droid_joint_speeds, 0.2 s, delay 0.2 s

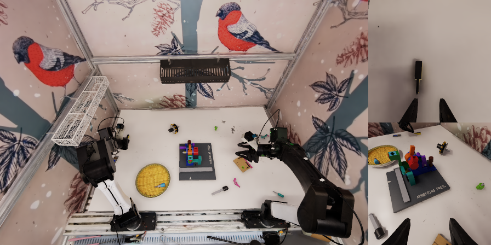R joints -9 72 47 -39 -54 -59, 280 -208 180, 36 77 -53, 90 -43 -1, 46. L joints 24 110 58 0 24 24, 435 432 41, 67 -12 -73, -14 -99 3, 27. Camera -119 63 883, 64 0 -77, -2 -100 -1

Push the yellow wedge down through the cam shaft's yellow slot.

[0.00, -0.01, -0.01, 0.01, 0.00, 0.01, 0.47, 0.00, -0.01, -0.02, 0.02, 0.00, 0.00, 0.71]
